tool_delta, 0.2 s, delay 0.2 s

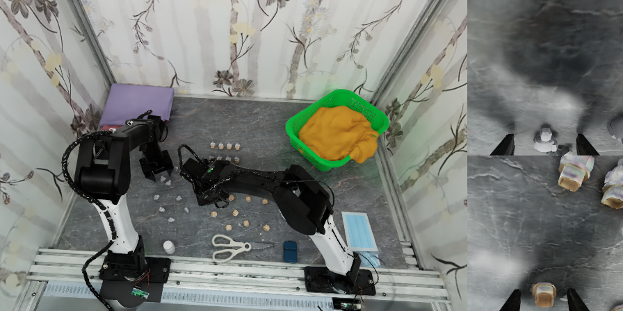R -63 859 406, -8 96 25, 95 0 30, 40. L -248 857 488, 5 99 -11, 90 0 43, 47. Camera 877, 1 83 56, 100 -2 0

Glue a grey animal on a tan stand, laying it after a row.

R500500500500500500499 L499499504500500500499
